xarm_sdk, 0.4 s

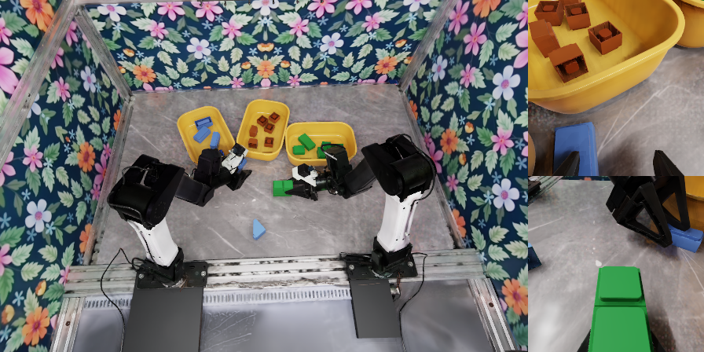R 262 -53 37, 2 95 -32, 100 -2 0, 31. L 345 99 35, 58 -59 -56, -72 -70 -1, 53. Camera -156 36 896, 48 -1 -88, -4 -100 -1
right.set_servo_cartesian([261.6, -53.4, 36.6, -179.7, -71.2, 88.7])
right.set_gripper_position(287)
left.set_servo_cartesian([345.4, 99.1, 34.7, -178.8, -56.2, -46.7])
left.set_gripper_position(489)

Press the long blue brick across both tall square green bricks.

right.set_servo_cartesian([260.5, -54.5, 33.8, -176.2, -70.1, 84.5])
right.set_gripper_position(0)
left.set_servo_cartesian([351.8, 97.1, 48.4, -178.5, -58.7, -45.9])
left.set_gripper_position(492)
